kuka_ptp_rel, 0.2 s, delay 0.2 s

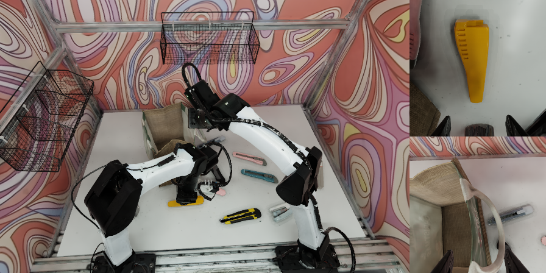R joints 46 121 131 -61 17 36, 414 43 269, 63 23 -75, 12 -97 -20, 52. L joints -47 104 75 -71 -8 40, 211 110 76, -3 22 -97, -100 -5 2, 56. Camera -110 46 827, 62 -3 -78, -5 -100 0

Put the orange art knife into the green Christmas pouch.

R: PTP_REL {A1 -0.56, A2 0.11, A3 -3.05, A4 3.72, A5 -0.50, A6 -0.73}
R: GRIP(52.0)
L: PTP_REL {A1 0.64, A2 1.15, A3 -3.34, A4 5.31, A5 0.10, A6 0.74}
L: GRIP(56.0)
